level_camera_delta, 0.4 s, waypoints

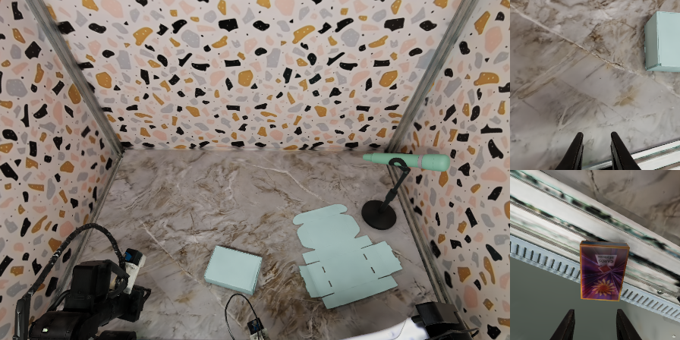R 33 770 30, -4 100 -2, 92 4 40, 38. L -296 732 211, 20 85 49, 97 -9 -23, 24. Camera 859, -1 76 65, 100 1 0

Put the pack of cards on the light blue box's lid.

R497545502500504499545 L500500500500500500499
